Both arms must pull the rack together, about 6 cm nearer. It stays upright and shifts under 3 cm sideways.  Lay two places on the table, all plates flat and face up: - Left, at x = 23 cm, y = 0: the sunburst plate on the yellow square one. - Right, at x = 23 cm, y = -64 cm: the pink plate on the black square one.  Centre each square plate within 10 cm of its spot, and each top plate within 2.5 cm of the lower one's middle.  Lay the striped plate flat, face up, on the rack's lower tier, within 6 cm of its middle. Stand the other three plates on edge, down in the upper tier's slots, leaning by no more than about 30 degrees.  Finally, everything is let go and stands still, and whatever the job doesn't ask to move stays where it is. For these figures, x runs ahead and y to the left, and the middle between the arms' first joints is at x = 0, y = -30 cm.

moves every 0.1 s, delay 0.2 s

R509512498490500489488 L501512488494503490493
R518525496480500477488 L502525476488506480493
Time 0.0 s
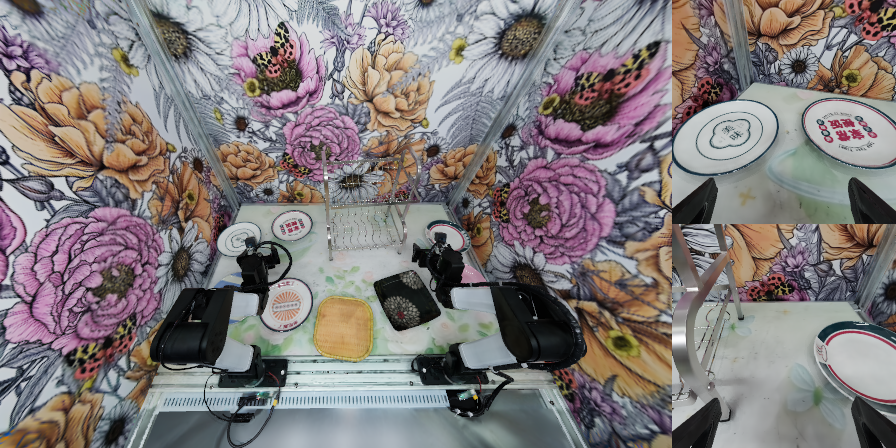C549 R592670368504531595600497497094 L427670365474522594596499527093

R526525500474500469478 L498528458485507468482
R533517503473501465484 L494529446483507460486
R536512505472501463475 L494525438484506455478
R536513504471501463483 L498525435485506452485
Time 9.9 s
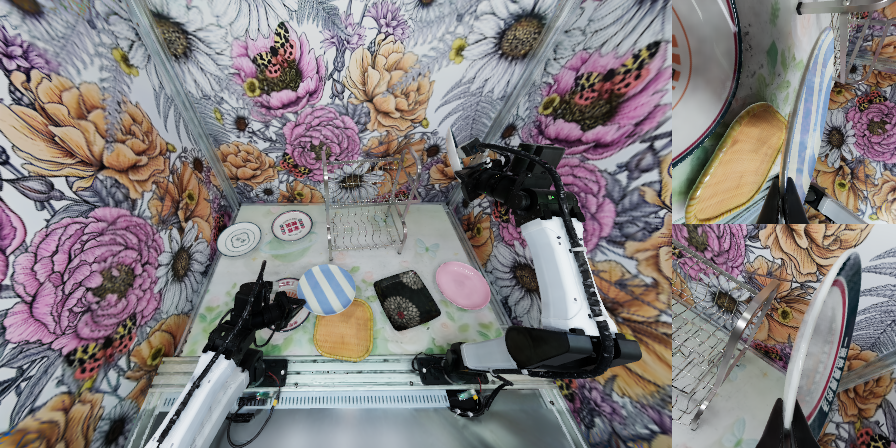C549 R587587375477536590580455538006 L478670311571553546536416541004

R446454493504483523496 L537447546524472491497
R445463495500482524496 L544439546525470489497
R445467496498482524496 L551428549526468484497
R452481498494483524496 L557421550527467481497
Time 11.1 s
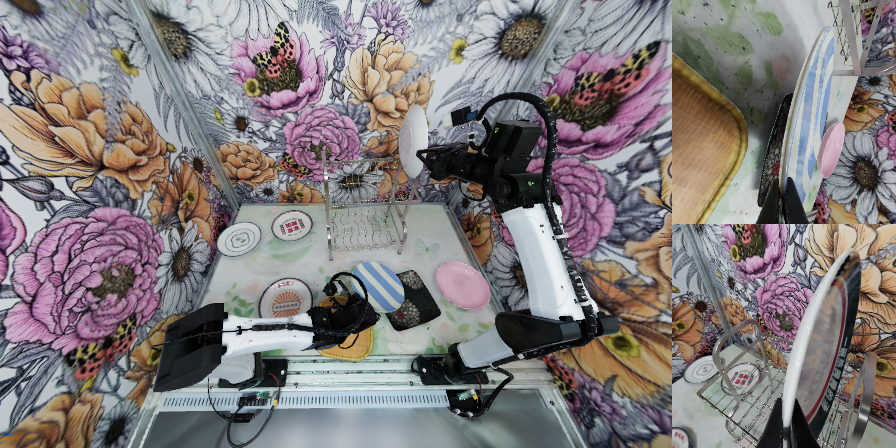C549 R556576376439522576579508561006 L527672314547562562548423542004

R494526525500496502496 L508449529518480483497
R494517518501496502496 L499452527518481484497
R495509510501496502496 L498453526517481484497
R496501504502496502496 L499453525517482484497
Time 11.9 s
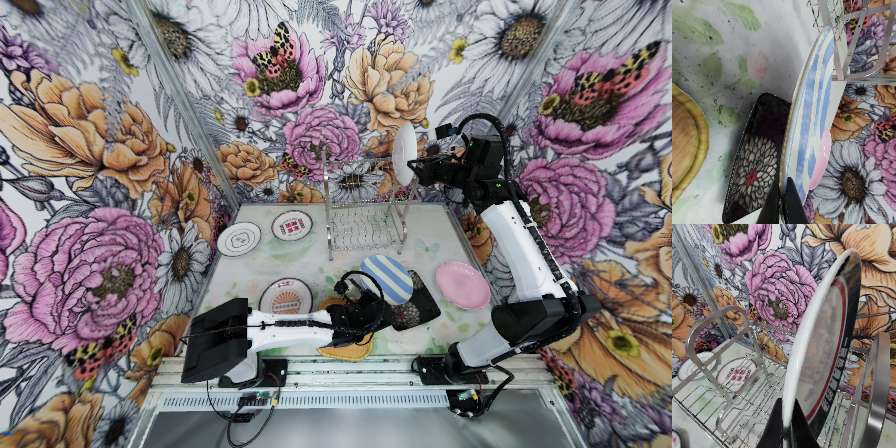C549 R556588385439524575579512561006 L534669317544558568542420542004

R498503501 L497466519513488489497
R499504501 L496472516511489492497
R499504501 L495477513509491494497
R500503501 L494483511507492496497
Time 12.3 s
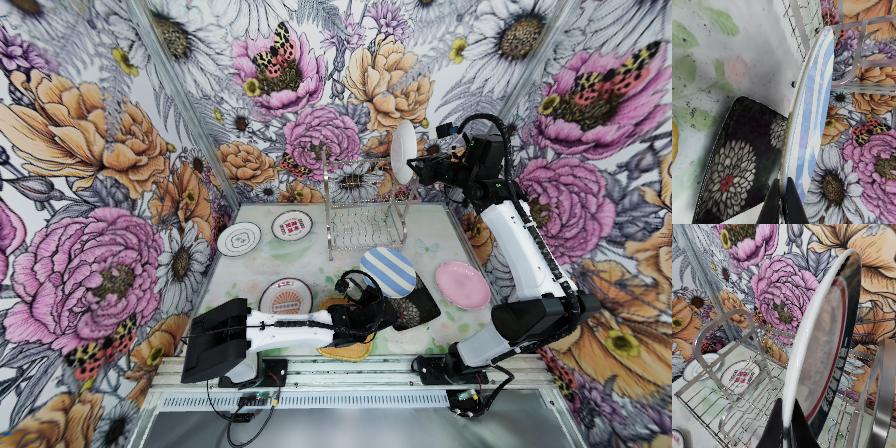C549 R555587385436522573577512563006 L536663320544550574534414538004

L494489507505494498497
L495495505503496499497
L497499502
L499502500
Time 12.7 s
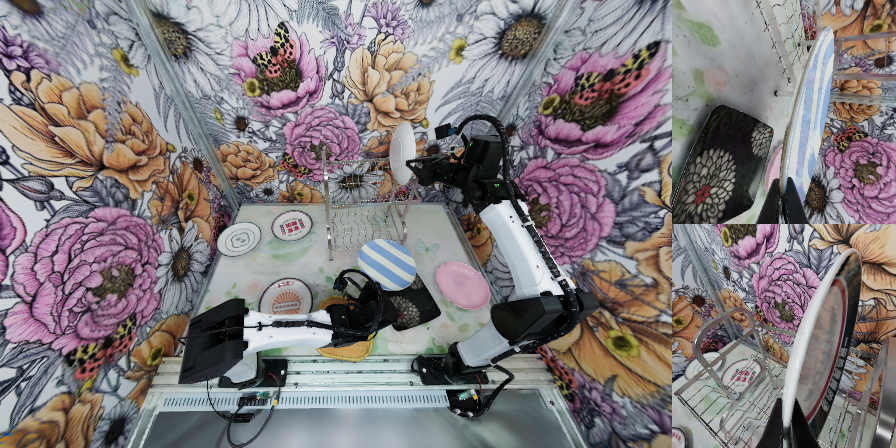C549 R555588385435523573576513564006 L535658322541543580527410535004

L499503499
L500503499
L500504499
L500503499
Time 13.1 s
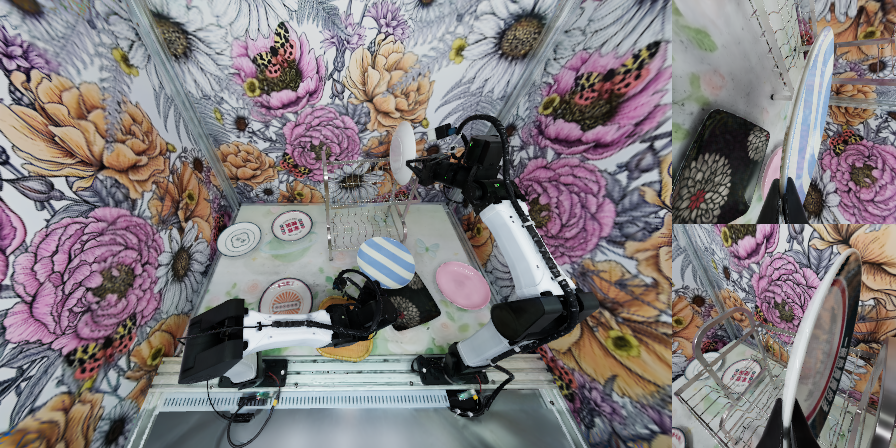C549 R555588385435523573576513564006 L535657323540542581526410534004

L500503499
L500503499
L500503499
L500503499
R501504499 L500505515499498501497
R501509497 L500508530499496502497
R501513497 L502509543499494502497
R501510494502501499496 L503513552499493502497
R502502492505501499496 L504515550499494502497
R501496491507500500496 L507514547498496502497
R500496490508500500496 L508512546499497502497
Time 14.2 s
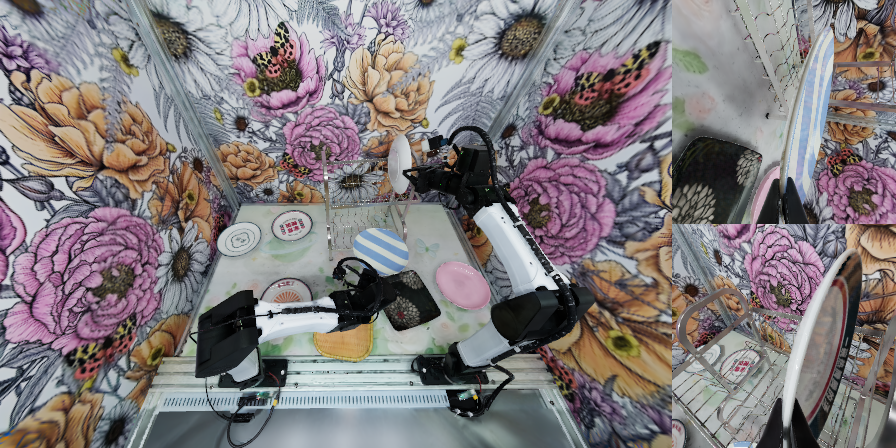C549 R555598387436529572577516562006 L533658336532543584523410537004

R500499492507500500496 L508511545499497501497
R500502493506500500496 L505513545499497502497
R501505495504500500496 L505515545498497502497
R502508496 L504515546498498502497
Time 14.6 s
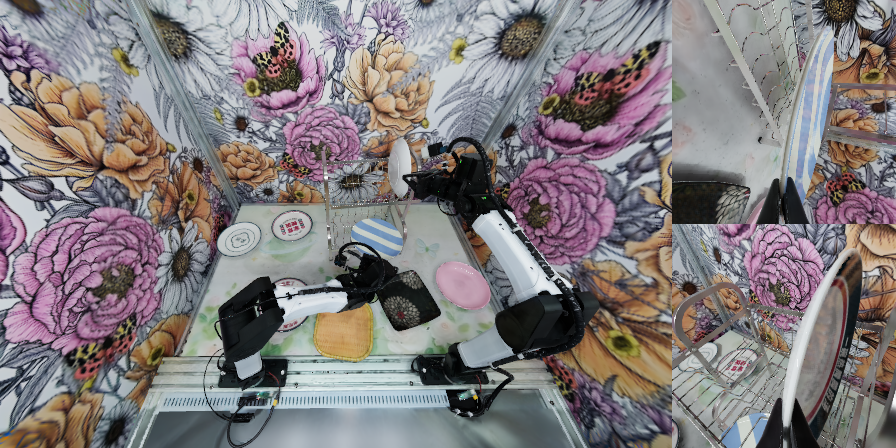C549 R556601385436526573577514562006 L534660350526544586520411540004

R503511497 L504515546498498502497
R502509498 L503518545498498503497
R502508499 L502520544497498503497
R502507499 L502524535496500504497
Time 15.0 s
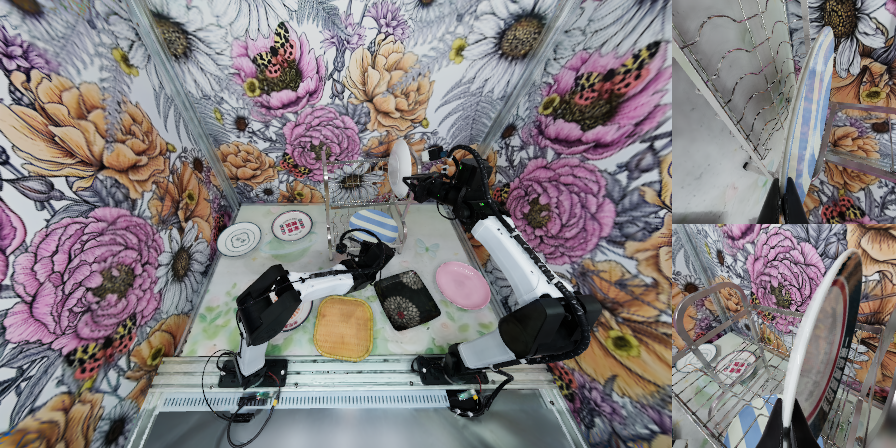C549 R556602385436522573576511564006 L534662365521544587516410541004

R502507499 L501527526495501504497
R502507499 L501530517495502504497
R502507499 L502531513495503504497
R502507499 L502532512495503504497
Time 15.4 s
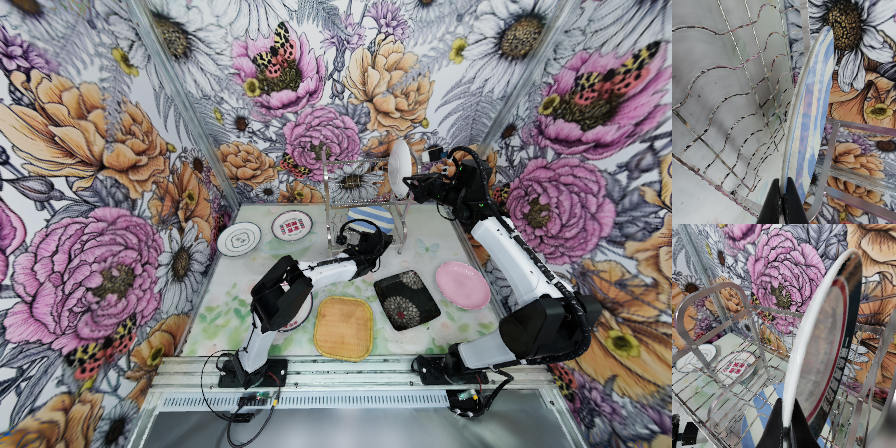C549 R556603385436522573576511564006 L534666376517546587515411544004

R501506499 L502531514495503503497
R501506499 L501529515496502503497
R501506499 L500529515496502502497
R501506499 L500523511497502502497
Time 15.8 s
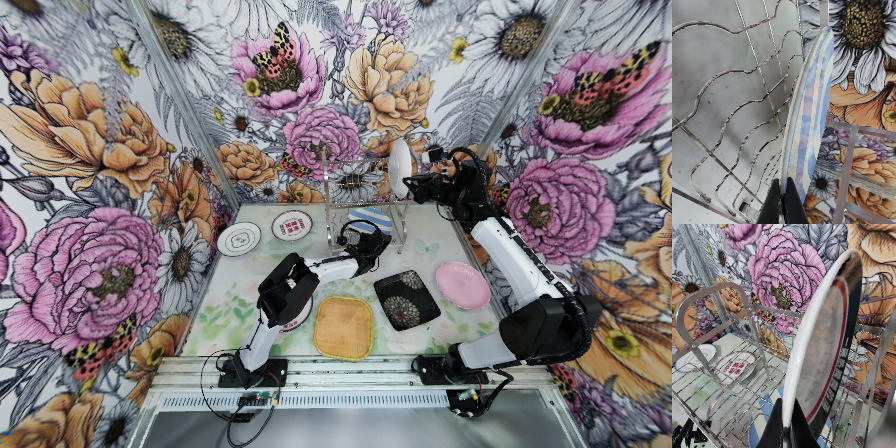C549 R556603384435522573576510564006 L534672379516549585517413547004

R501506499 L501517508497503502497
R501505499 L502511505498503501497
R501505499 L503508505
R501505499 L502509504
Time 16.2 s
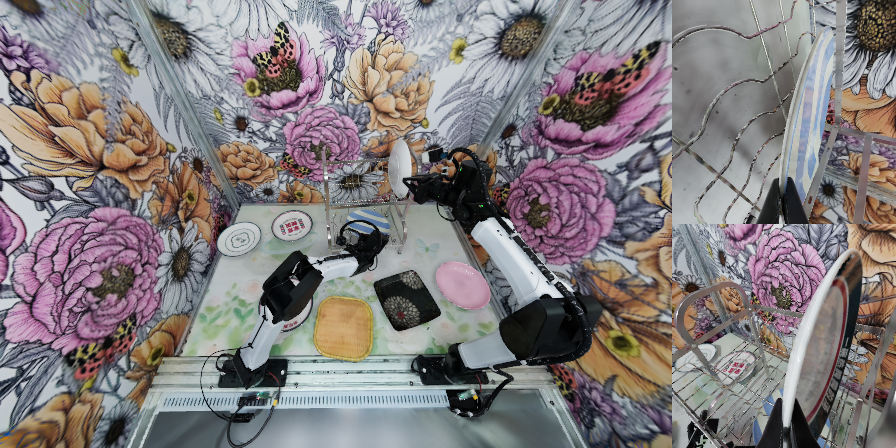C549 R556603384435522573576510564006 L534677381516552584518415549004

R501505499 L501509504
R501505500 L501509504
R500505500 L500508503
R500505500 L501504502
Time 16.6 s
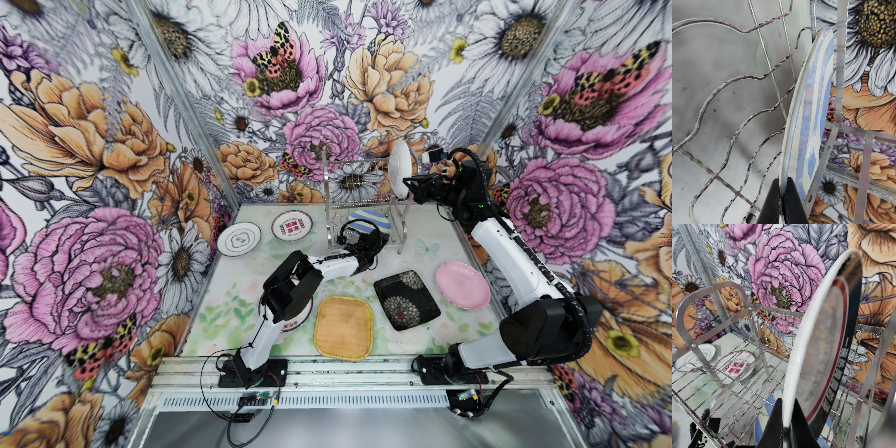C549 R556603384436522573576510564006 L534677382517552584519415549004

R500505500 L500503500
R500505500 L500503500
R500504500 L500503499
R500504500 L500502499
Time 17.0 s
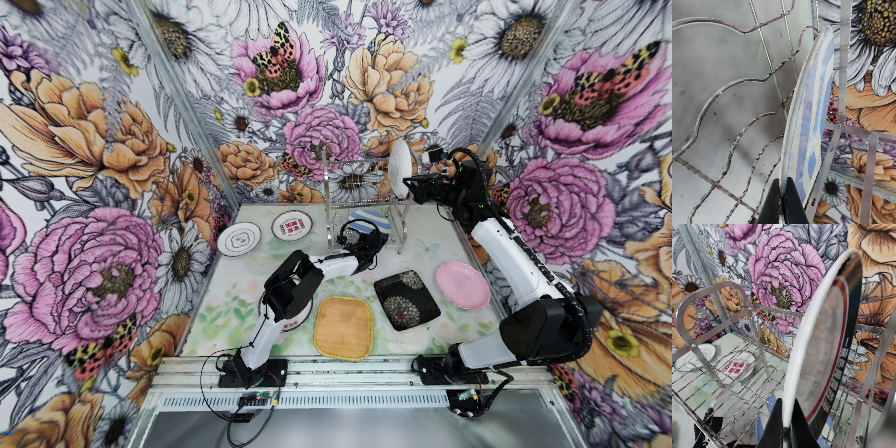C549 R556603384436522573576510564006 L534678382517552583519415549004

R500503500 L500502499
R500503500 L500502499
R500503500 L500502499
R501503500 L500502499
R500503500 L500502499
R500503500 L500502499
R500503500 L500502499
R500503500 L500502499
R500502500 L500502499
R500503500 L499502499
R499502500499500500514 L499502499500500501514
R498502500499500500508 L499501499500499501507
R496501499500499500518 L498501497500499501512
R493486499507497501510 L496503493
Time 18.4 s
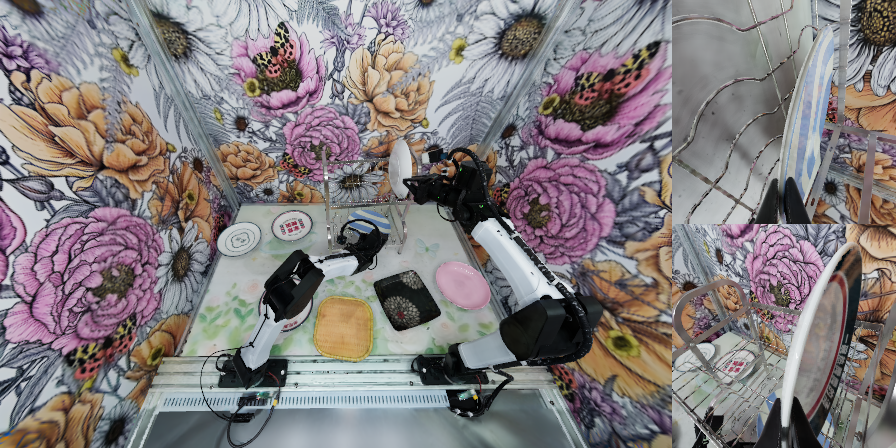C549 R557606384437526573577513562011 L535678383518551584518415549010

R497477495511496501510 L494499487498499502500
R501471489513495501500 L491496480498499503500
R505466482514495501500 L488493475498499503500
R508464477514494501500 L487489469497499503500
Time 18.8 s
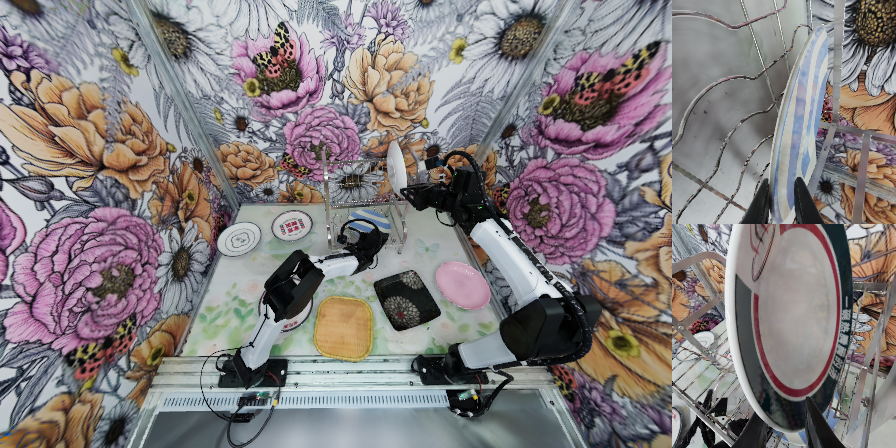C549 R557612383439533572579519559027 L535677383518550585517414548018

R514461472515495501500 L488486467497499503500
R519457469517495500500 L487484468497498504500
R521470468519500497506 L481482462498499508505
R520483470521504494506 L475483455498500513505
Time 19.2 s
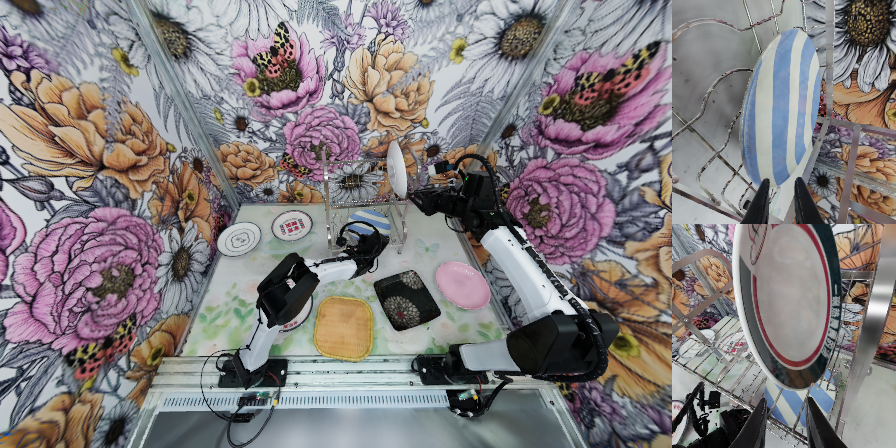C549 R564612376441535572580521556028 L534671377519549585516413546018

R516505476521509491508 L469492459501503523507
R517513487522513490506 L466498468505505532505
R515516501525515491508 L460510476507506541508
R514513511528516492505 L457517479508507547506
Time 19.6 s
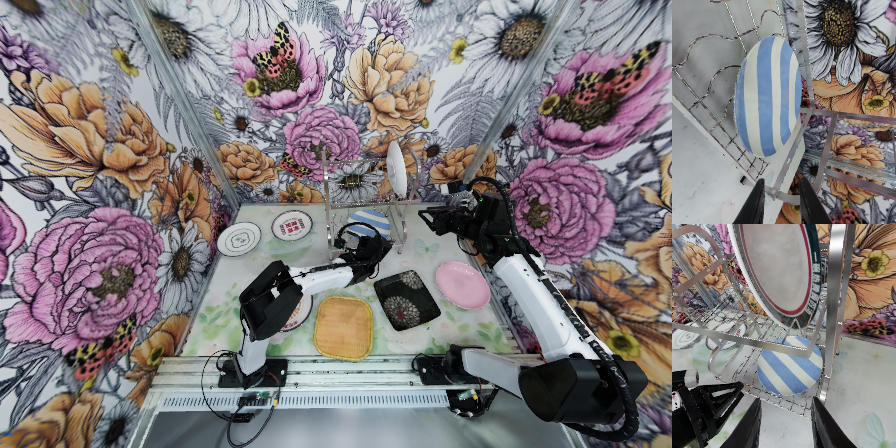C549 R572622363450539577586519547037 L531661368518545588522411541026

R508510519531516493500 L455515481508508549509
R505505524533517495500 L458508481509509548506
R502499527533517497500 L460503484509509547509
R500498529532516499500 L460502487509508548506
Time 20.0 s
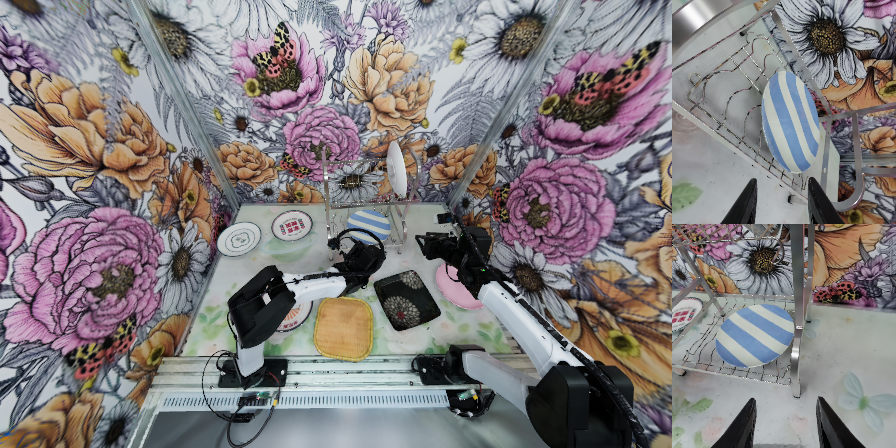C549 R576648360469544584595509531043 L521664363507541591556423531037

R497494528530514500500 L461503489508508548500
R495490526528511501500 L460504491508507549500
R491482523525506502500 L461505495507507548500
R489479520521502502500 L461504498507506547500
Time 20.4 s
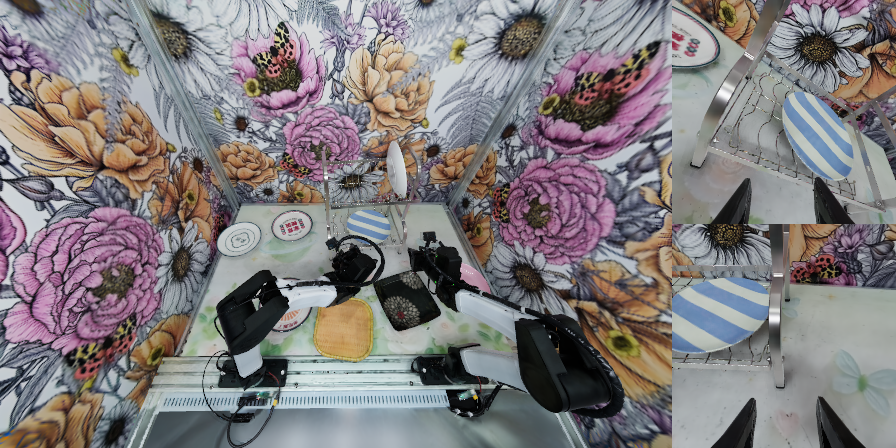C549 R577670362486544589599501516043 L512664360500532595584449517044

R489467518521499503500 L462508502503504539500
R489460517521498504500 L466512503500503532500
R489456516520497504500 L477510501499502522500
R488458515519496504500 L486511497498502515500
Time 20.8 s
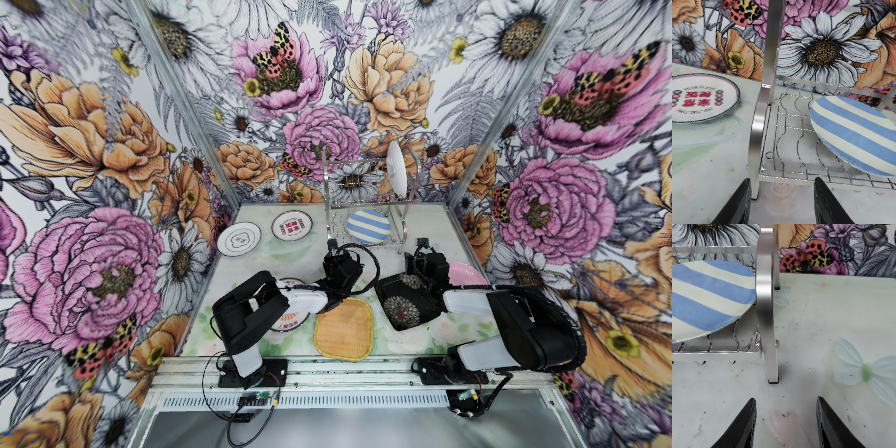C549 R577678364492543590600498509043 L502666361494523597598484510044

R487461514518495503500 L492512494496502510500
R487461514518495503500 L492515493495501509500
R488463513517495503500 L492517492495501508500
R490466512515496503500 L492517492495501508500
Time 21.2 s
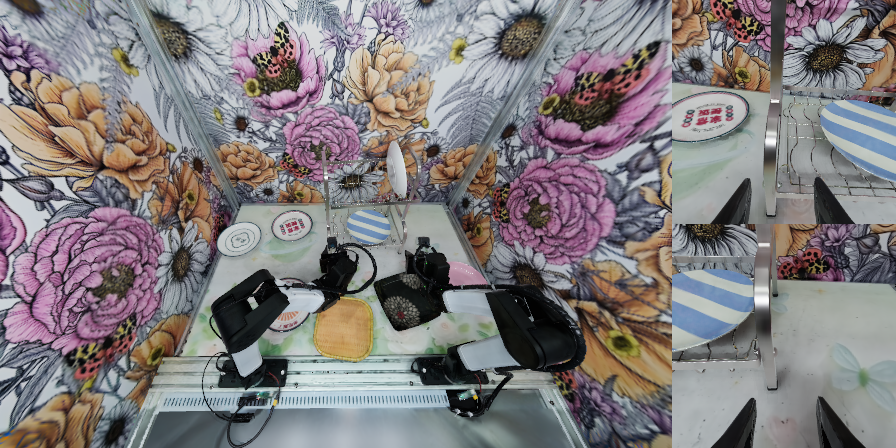C549 R577676364493540591600498508043 L500665363493520598599492509044

R493470510513497502500 L493515494495501506500
R495475509511498502500 L496509496497500504500
R497479508509499501500 L498505498498500502500
R498484506507499501500 L499503498
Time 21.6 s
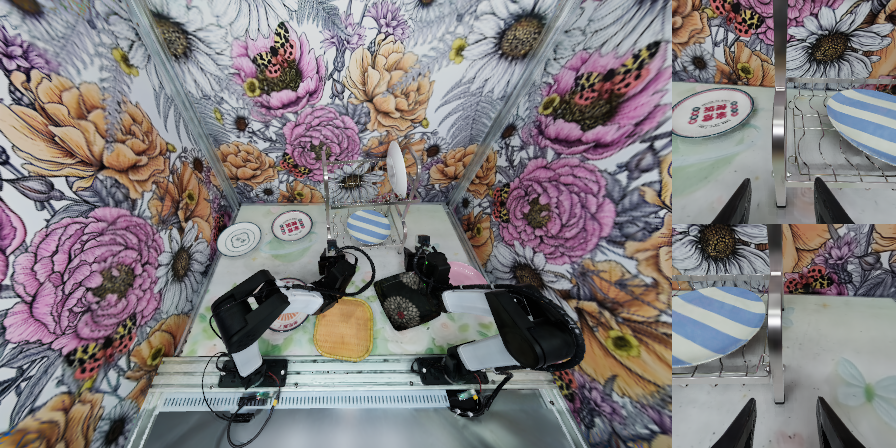C549 R575672366490533594599500511043 L498668361492522597600498509044

R499490503504500500500 L499501499
R500496501
hold
hold
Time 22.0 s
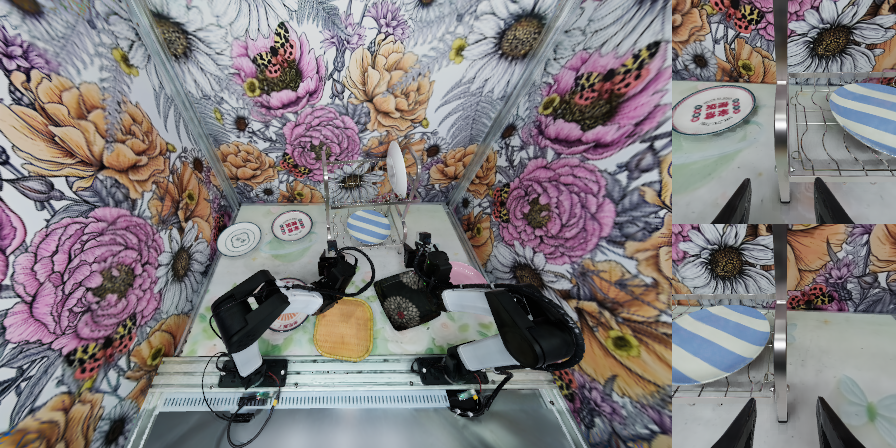C549 R574667367488527596599500512043 L497669361491524597600500509044

L500498500
L501498500
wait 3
R499503509 L498501510
R497506519 L497504520
R496508526 L496506527
R496508526 L498508532
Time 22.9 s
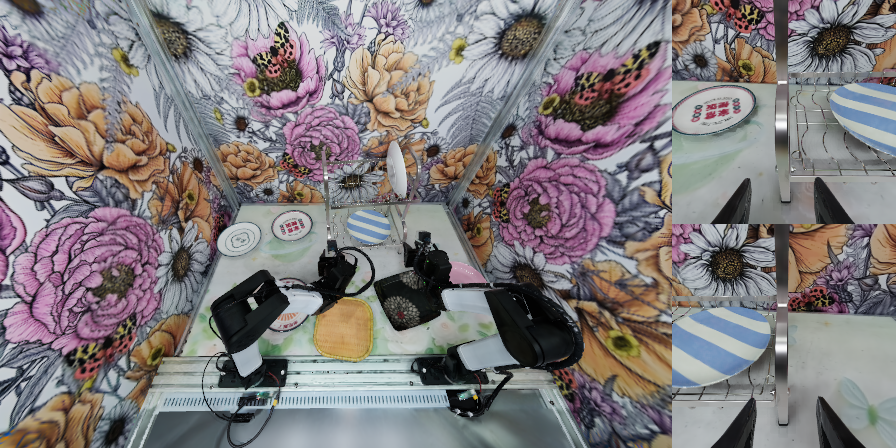C549 R574667369488526596599499512043 L497669362491524597600500509044

R497504519 L503507526
R499501514 L506504521501503500500
R501500507 L508502514501503500500
R501500504 L508501510
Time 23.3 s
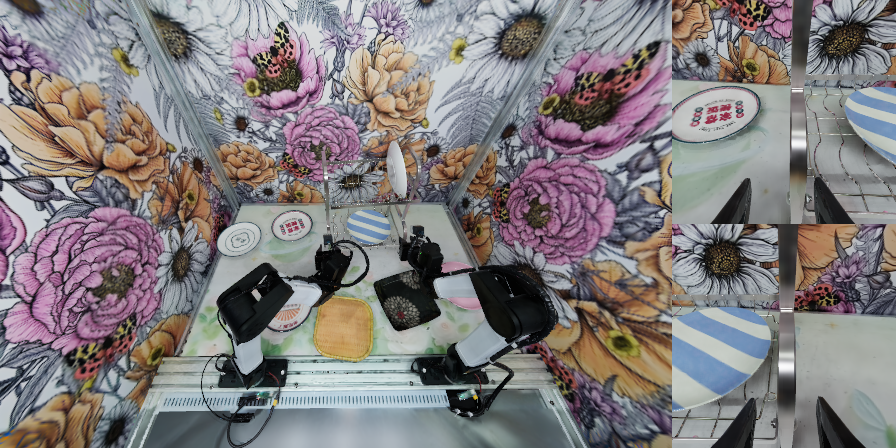C549 R572670377488528595599499512043 L493671369489524596599500511044

R502501501501500501460 L506502508501502500460
R502501501501500500460 L505502507501502500460
R502501501501500500479 L504503507500501500478
R503502501501501500489 L499503506500499501490
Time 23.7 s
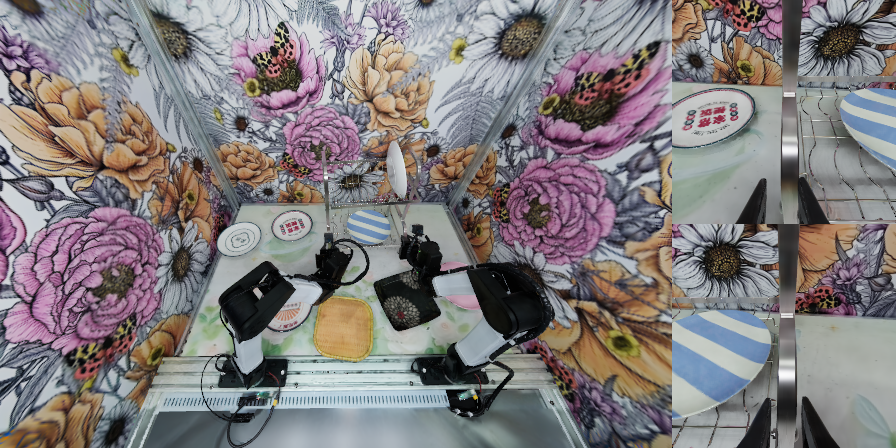C549 R571670378488527596599499512017 L495671370492524597600499508017

R502502500501501500489 L500504506500499501489
R501502500501500500489 L499504505500499502489
R501502495 L499504501
R500502491 L499504496
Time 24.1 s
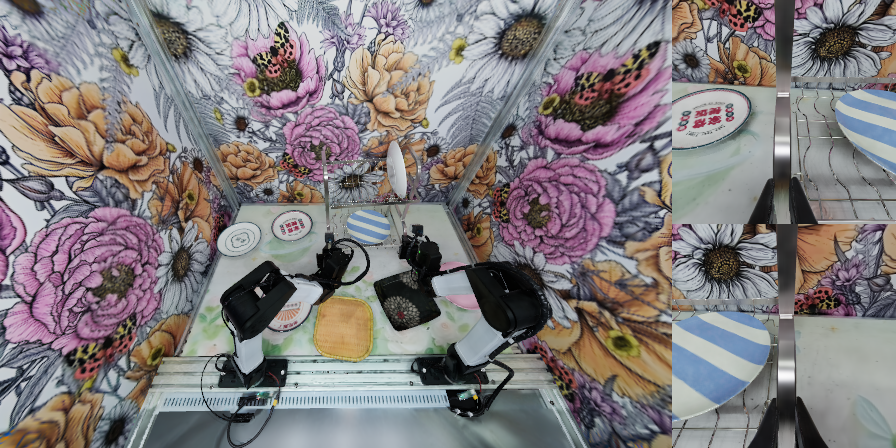C549 R572670378489526596599500512012 L496671371493523597600498508012

R500502484 L499504488
R500503476 L498504481
R501503468 L497504472
R500503464 L494505466499498502490
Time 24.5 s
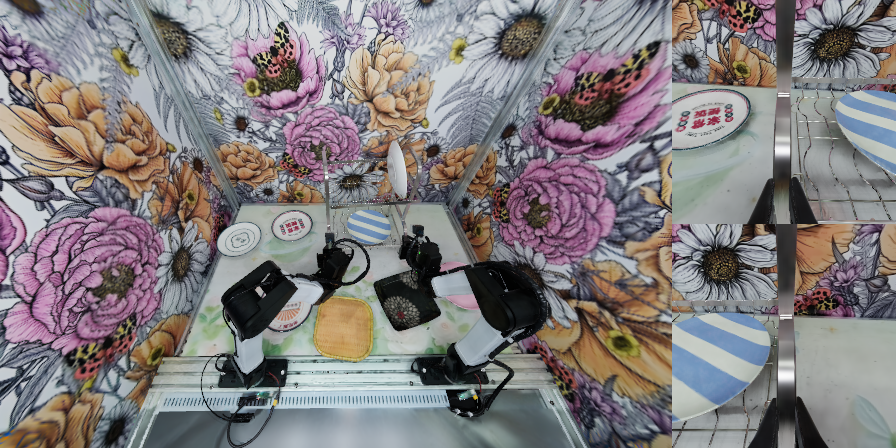C549 R572670377490525596599500511012 L496671370493523597600498507012

R497503465497498499490 L491505466498497502490
R496503469497498499490 L490505469498497502490
R496503475497498499490 L490504475498497502490
R495503480498497499490 L490504479498497503490
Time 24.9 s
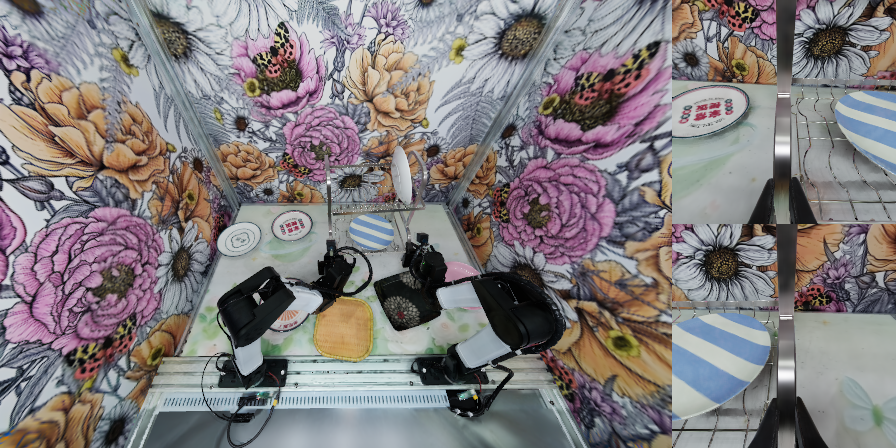C549 R574670369491525597600500509012 L498671363495522597600497506012

R495503486498497500490 L490504485498496503490
R495503490498497500490 L490504488498497503490
R495503492498497500490 L489504490498497503490
R495503492498497500490 L489504491498497503490
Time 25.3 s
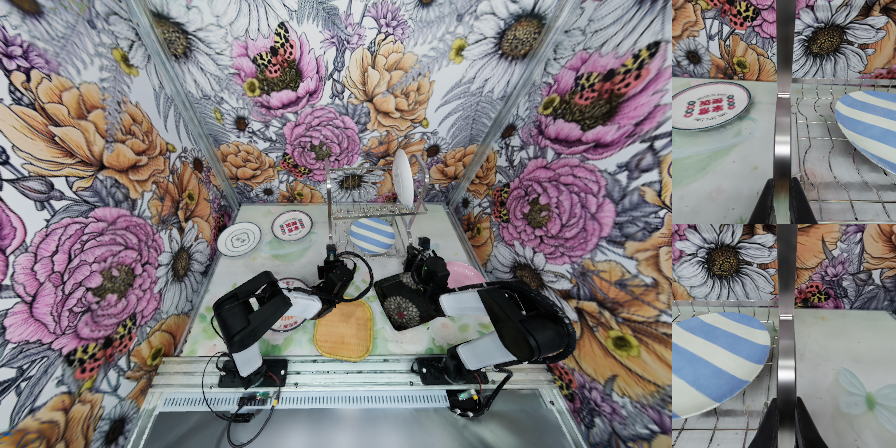C549 R574670365491525596600500509012 L498671359495523597600497506012

R495503492498497500490 L489504490498497503490
R495503492498497500490 L490504490498497503490
R495503493498497500490 L490504492499497503490
R496503496 L492504496499497503490
R497502498 L492504499499497503490
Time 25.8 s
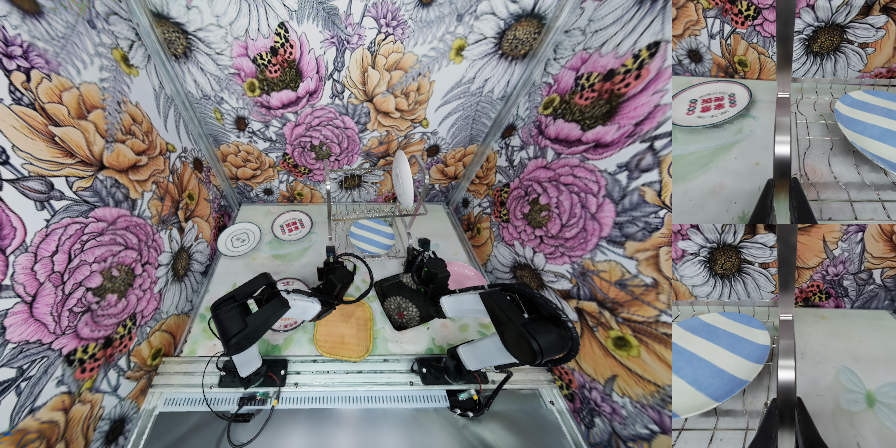C549 R574670363491525596600500510012 L498671357495523597600497506012

R497503499 L493504499499497503490
R497502499 L493504500499498503490
R497502499 L493504500499498503490
R497502499 L493503500499498502490
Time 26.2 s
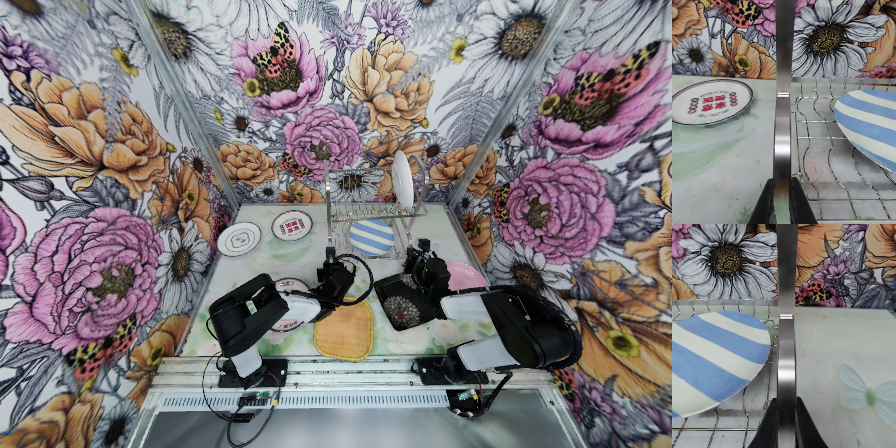C549 R573670363490526596599499510012 L497671356495523597600497506012

R497502499 L494503500499498502490
R498502500 L494503501500498502490
R498502500 L494503501
R498502500 L495503501
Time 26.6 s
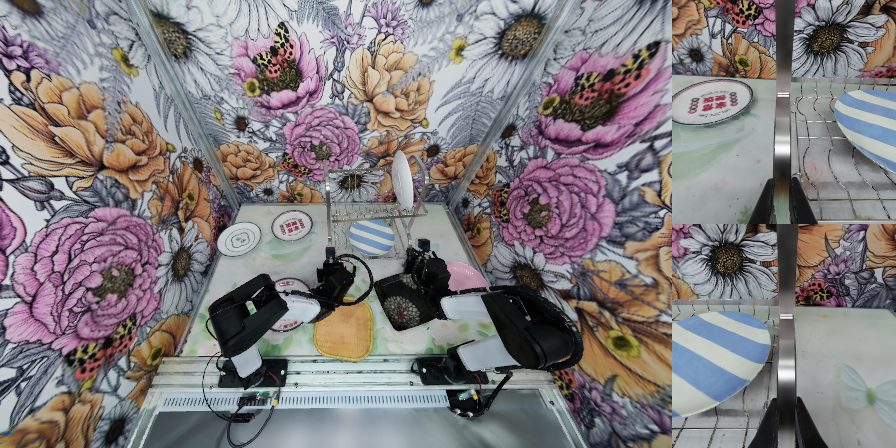C549 R573670363490526596599500511012 L497671356495523597600497506012

R498502500 L495503500499498502490
R498502500 L494503500499498502490
R498502500 L495502501
R498502500 L495502501
R498502500 L495502501
R498502500 L495502501
R498502500 L495502500
R498502500 L496502500
R498502500 L496502501
R499502500 L496502501
L496502500
R499502500 L496502501
L496502500
L497502501
L497502501
L497502501
L497502501
L497502501
L497502501
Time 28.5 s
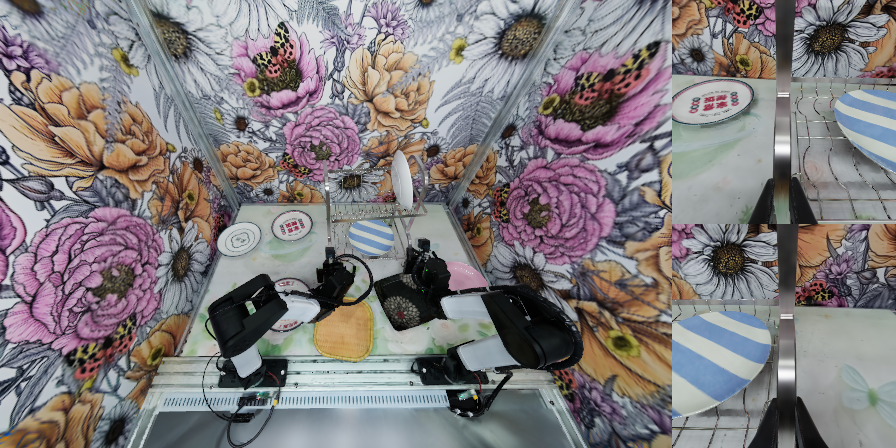C549 R573670363489526596599500511012 L497671356494523597600497506012

L497502501
L497502501
L497502501
R500502498499501499514 L497502499500499502514
R501502497499501499510 L496502498500498502510
R503503492498502498523 L497503493499498502523
R516498491500509498514 L509503486498503499514
R523492482502513495512 L518503473494511494511
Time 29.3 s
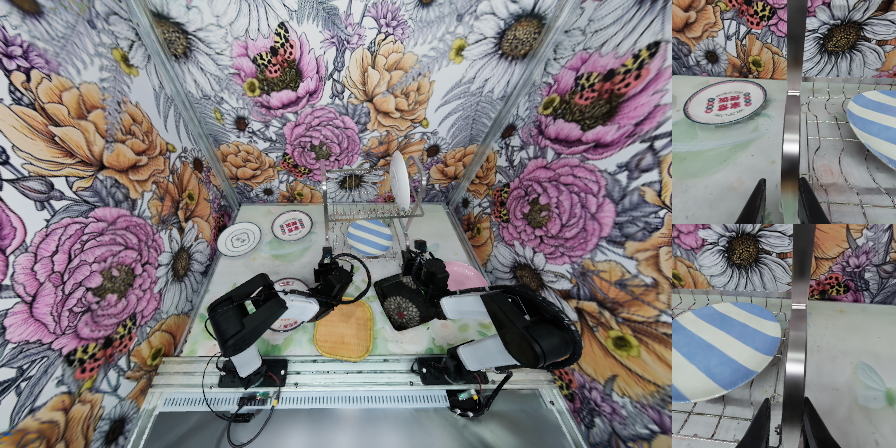C549 R569673361481530593598501520025 L492672356486523596599502514026

R525489472502515492500 L523503462491516490500
R516492465500514484500 L517509459483521484500
R509495464499514477500 L520509466478526474500
R500498462499512471500 L520507469472530465500
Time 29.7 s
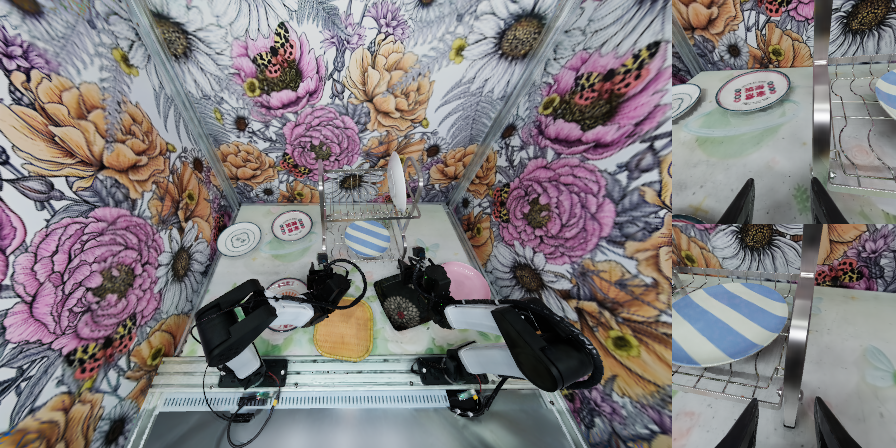C549 R566675353477535591597498525040 L483676349479529593597514518039

R498502459499512468500 L517510468467531460500
R498502457500511466500 L517508465465532458500
R499498459503510467500 L520505462465533456500
R495487462507508468500 L524499463469533456500
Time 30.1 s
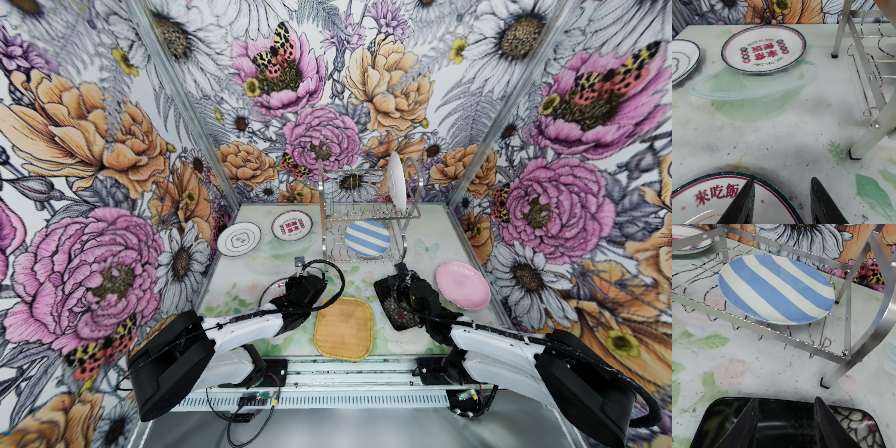C549 R552677336474546585589478539040 L469679340490553584599502511039

R491480463510506471500 L523493464473532456500
R486479461511504471500 L523486466478532456500
R484480460513502471500 L522479469483531456500
R481479459515499471500 L522473473488530456500
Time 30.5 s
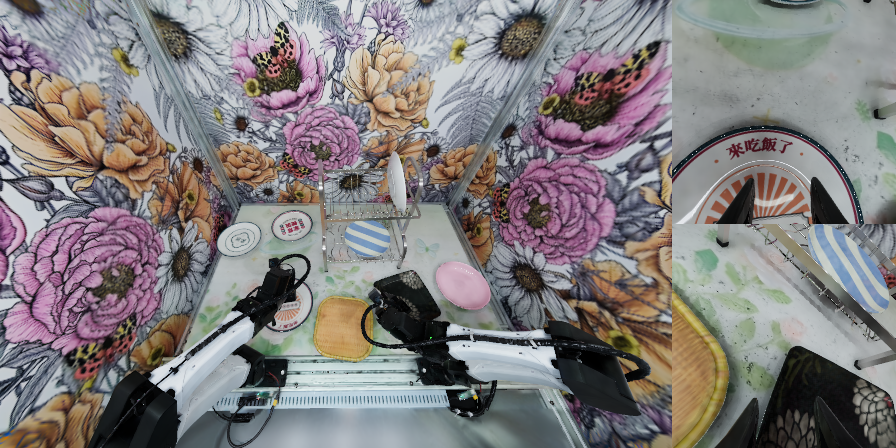C549 R538681316476559577568453557040 L456685331507577564597481512039

R477477460516497473500 L521465479494529457500
R472475460517495475500 L518458486500527457500
R467475460518493476500 L513457492504525458500
R465477461518492480500 L508462496507522460500
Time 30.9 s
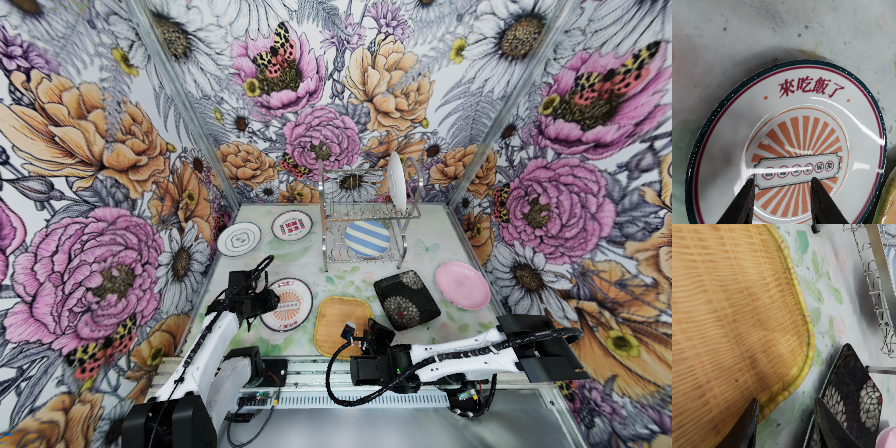C549 R525684295486568572537436568040 L445689318529587539589461522039

R464480463516491482500 L499464502510517463500
R467481473515492490500 L491469508514512467500
R467481481514493496500 L484474515515507472500
R478479497514496501500 L483481524517501479500
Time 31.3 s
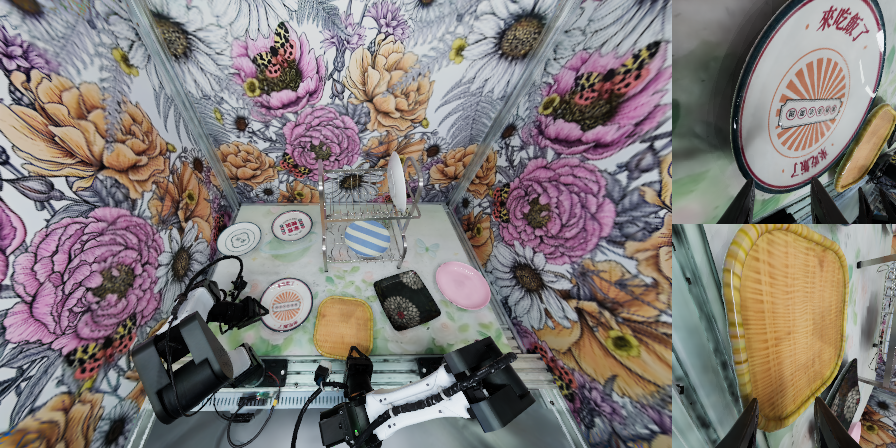C549 R511686275494569572511429569040 L439688306560579517573438529039

R485477508514498504500 L481487530517497486500
R491476515515499506500 L487488534518496492500
R491476516515498507500 L492488536518496496500
R489476515514498508500 L496488537519495498500
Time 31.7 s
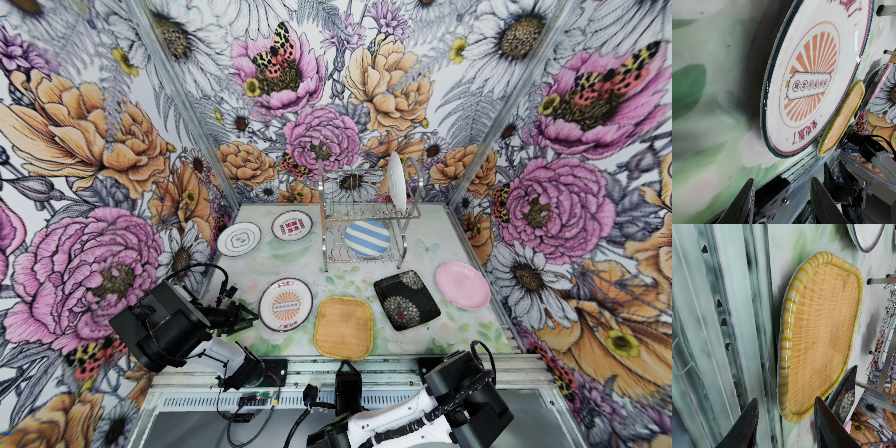C549 R507687269497570572503428570040 L434686301576564512559425531039

R488476515514498508500 L496489538518494499500
R488477515514498508500 L496489539518494499500
R488478514513497508500 L495490539518494499500
R489481513512497507500 L496490537517493498500
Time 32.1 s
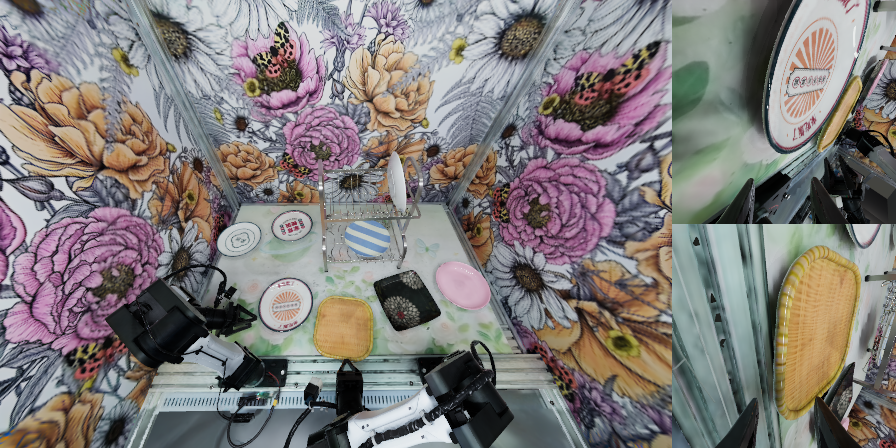C549 R507687269498569573503427569040 L433686301577563511558424529039

R491484510511497505500 L499491533516492497500
R492486508509497504500 L501491527513492495500
R493489506507497503500 L502491523511492495500
R495492505505498502500 L502491519509493495500
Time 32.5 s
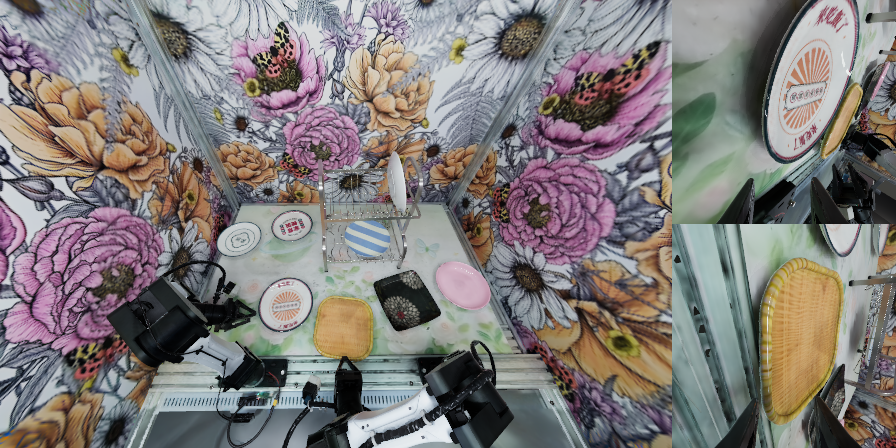C549 R506684271495564577505423564040 L431685305575564515561424524039

R497495503503499502500 L502492515507494495500
R498497501 L502493511505495496500
L502495508503496496500
L502496505502497497500
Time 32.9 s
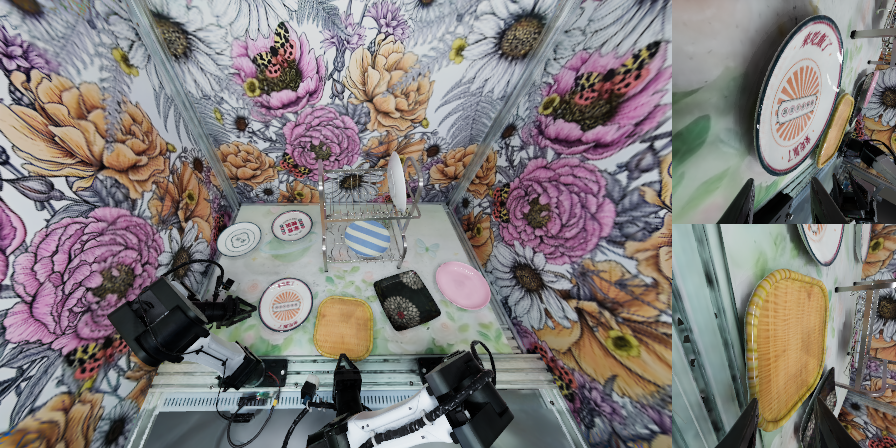C549 R504682272492560580506420560040 L431684309576562521558421521039

L501498502
hold
hold
L500501498
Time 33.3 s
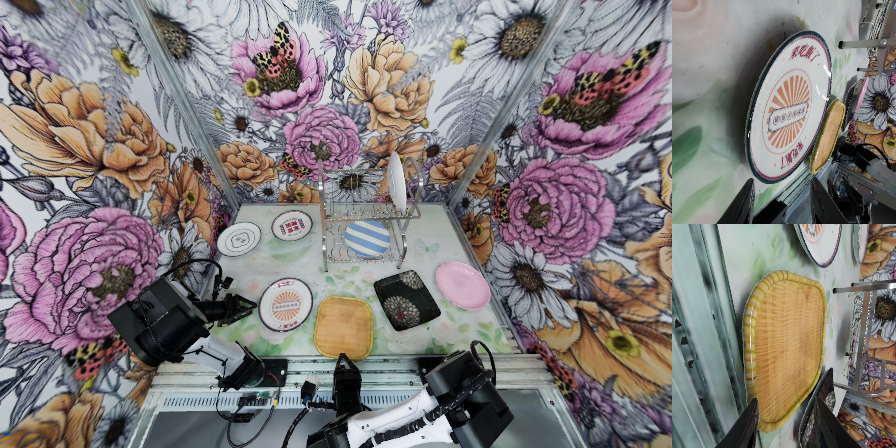C549 R504682272492559580506420560040 L432683311576559526556419520039

L500501498
hold
hold
hold
